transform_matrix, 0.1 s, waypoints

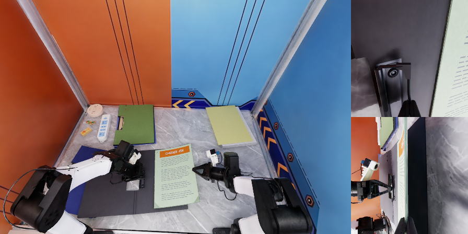R 268 -152 62, 34 85 -40, 0 -42 -91, 2. L 254 106 27, 2 -52 -85, 5 -85 52, 4. Camera -56 -40 835, 65 -2 -76, -2 -100 1
right matrix: 0.940 0.002 0.340 0.268 -0.308 -0.421 0.853 -0.152 0.145 -0.907 -0.396 0.062; gripper: 0.002
left matrix: 0.998 0.055 0.021 0.254 0.058 -0.852 -0.520 0.106 -0.010 0.520 -0.854 0.027; gripper: 0.004

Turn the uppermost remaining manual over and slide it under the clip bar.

right matrix: 0.942 0.016 0.334 0.269 -0.301 -0.391 0.869 -0.157 0.145 -0.920 -0.364 0.048; gripper: 0.000
left matrix: 0.998 0.058 0.013 0.253 0.056 -0.850 -0.524 0.105 -0.020 0.524 -0.852 0.028; gripper: 0.000
